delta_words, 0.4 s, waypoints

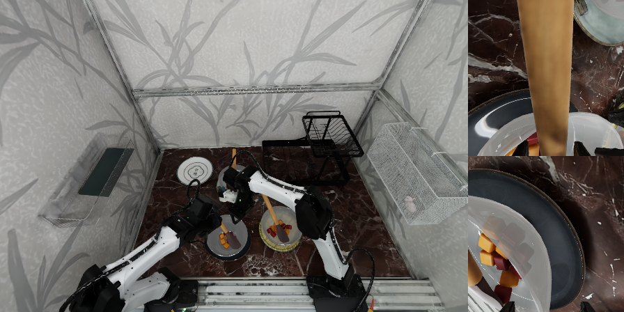R -16 814 374, -22 94 -26, 58 34 74, 43. L -103 798 356, 36 82 45, 79 -52 32, 29. Camera 904, -3 75 66, 100 4 0

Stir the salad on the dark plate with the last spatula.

R right 24 up 56 near 4 tipaway 2 cw 1 tipleft 2 open 1 L left 21 up 47 near 26 tipaway 4 cw 1 tipright 3 close 1
